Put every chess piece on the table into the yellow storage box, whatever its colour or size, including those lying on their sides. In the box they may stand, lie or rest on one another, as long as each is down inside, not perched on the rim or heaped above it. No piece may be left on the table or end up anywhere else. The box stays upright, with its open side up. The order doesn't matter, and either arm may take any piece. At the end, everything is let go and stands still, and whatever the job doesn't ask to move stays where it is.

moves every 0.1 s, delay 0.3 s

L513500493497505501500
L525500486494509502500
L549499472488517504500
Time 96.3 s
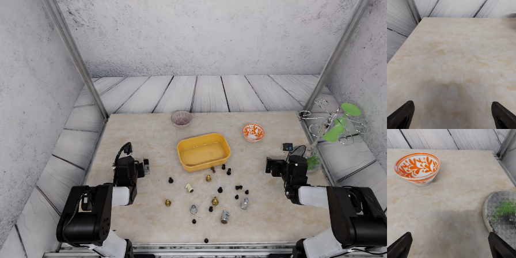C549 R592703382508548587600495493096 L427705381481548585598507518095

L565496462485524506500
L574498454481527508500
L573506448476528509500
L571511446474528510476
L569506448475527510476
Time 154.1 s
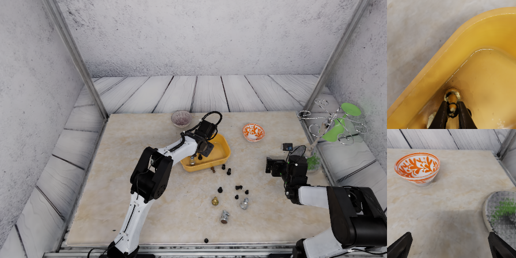C549 R592703382508548587600495493096 L509713406513583554583521448013

L502438491
L501440465498502499500
L501441441497503498500
L502448419496504496500
L506460407494505496500
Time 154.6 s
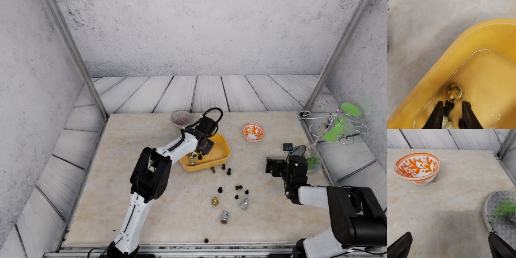C549 R592703382508548587600495493096 L508708405511585551583521448022

L506479406493505496500
L504494408492504496500
L502503409492503495505
L503505411493502494505
L505503413494502492505
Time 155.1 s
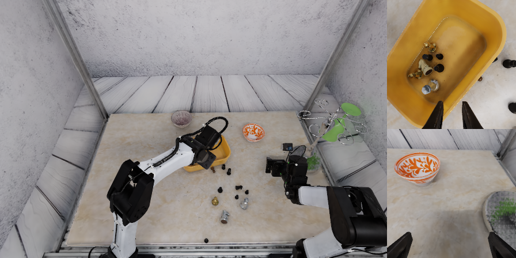C549 R592703382508548587600495493096 L508697373514589544578518440022

L507501415494501491500
L507502416494501492500
L507504416493500492500
L505507417493499493500
L502509418493498494500
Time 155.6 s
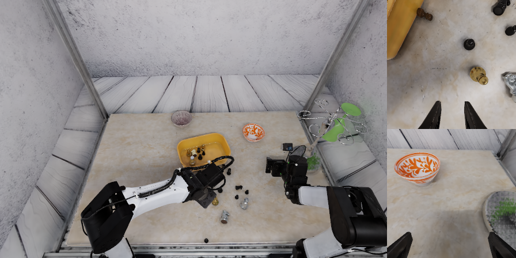C549 R592703382508548587600495493096 L507704336516593533573511432028

L501510439495497494500
L500511459496495494500
L501504483498493495500
L503496495500494495500
L504492499501496495500
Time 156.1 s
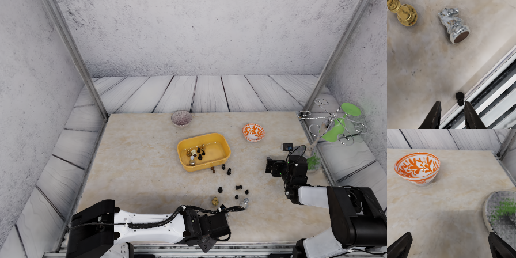C549 R592703382508548587600495493096 L508712303520595523567504426028

L502492499501498497500
L500493498
L499493498
L499494498
L499495499
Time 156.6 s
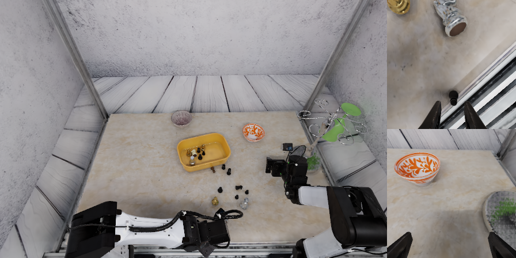C549 R592703382508548587600495493096 L508713301522595524571501429028

L498497500
L498499500
hold
hold
hold
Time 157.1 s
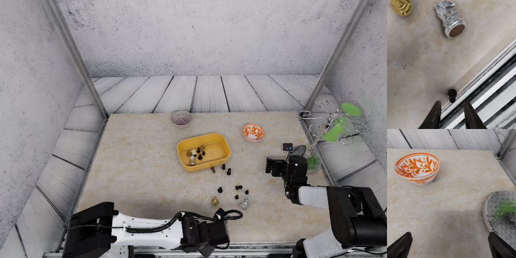C549 R592703382508548587600495493096 L508712301523594524571501430028

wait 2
L501506500
L501513500500500499500
L501518500
L500521500
L502516500
L503512500
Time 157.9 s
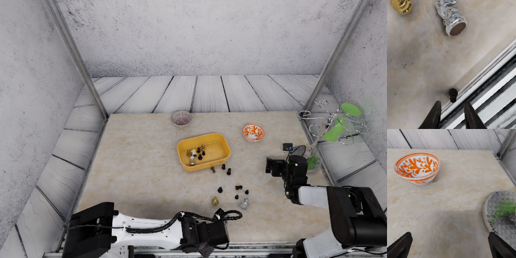C549 R592703382508548587600495493096 L508713301523594524571501430028

L502509500
L501508500
L500509500
L499508500
L499505500
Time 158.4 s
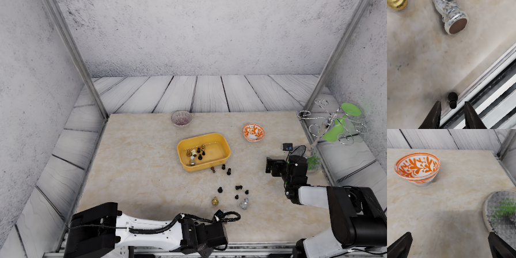C549 R592703382508548587600495493096 L508716301525594525571500430028

hold
hold
hold
hold
hold
